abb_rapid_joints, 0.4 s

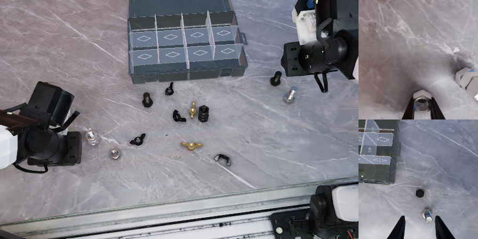R joints -1 72 52 -34 0 -1, 327 -308 134, 58 -1 -82, 0 -100 0, 40. L joints -26 76 35 -32 -5 -20, 225 213 17, 28 -2 -96, -9 -100 0, 23. Camera -101 6 706, 48 -7 -87, -14 -99 0
T_ROB_R: MoveAbsJ [-0.6,72.2,51.6,-33.8,-0.1,-0.9], vmax, fine, tool0;
T_ROB_R: g_MoveTo 40.1;
T_ROB_L: MoveAbsJ [-25.8,76.3,34.7,-32.5,-5.0,-19.8], vmax, fine, tool0;
T_ROB_L: g_MoveTo 23.0;

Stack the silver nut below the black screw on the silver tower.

T_ROB_R: g_MoveTo 40.3;
T_ROB_L: MoveAbsJ [-25.9,73.5,39.2,-40.0,-4.9,-19.6], vmax, fine, tool0;
T_ROB_L: g_MoveTo 18.8;
